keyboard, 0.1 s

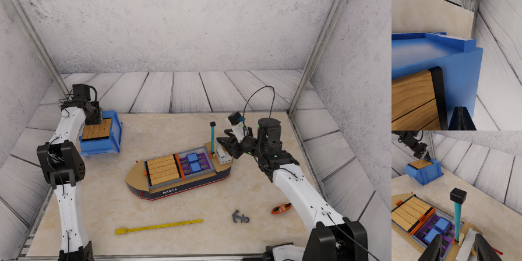R 96 605 506, -68 35 64, 68 -2 73, 43. L -460 736 745, -9 78 62, -11 -63 77, 0. Camera 865, 0 75 66, 100 1 0

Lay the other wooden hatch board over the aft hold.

-
